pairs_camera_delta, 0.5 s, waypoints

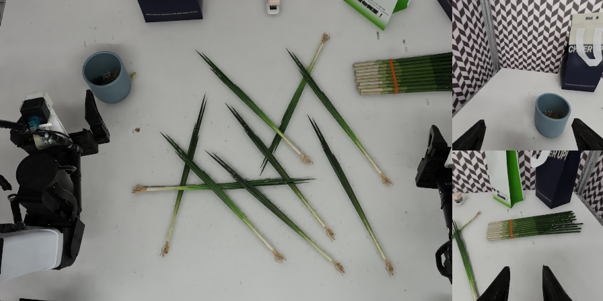R 350 -26 795, 11 -73 67, 99 9 -7, 30. L -274 -78 830, -15 -88 44, 98 -18 -1, 94. Camera 876, -6 -35 -93

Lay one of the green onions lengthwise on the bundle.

R: position x=-60 y=+89 z=+18 rotation rx=-38.0 ry=-3.7 rz=-12.8 grip=-1
